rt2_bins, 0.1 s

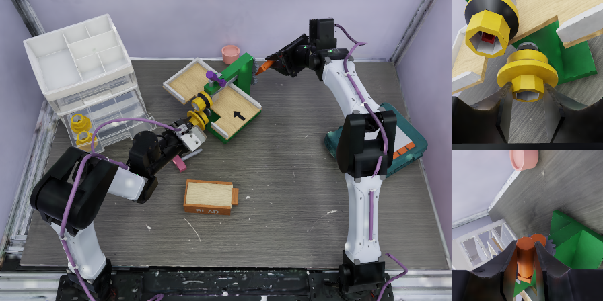R 605 -141 161, 66 44 -61, -43 -44 -79, 18. L 411 86 122, 76 -65 -8, -57 -60 -56, 33. Camera -153 4 980, 49 -1 -87, -1 -100 0

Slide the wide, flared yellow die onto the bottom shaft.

0 128 128 128 128 128 128 240 130 126 128 128 128 128 196
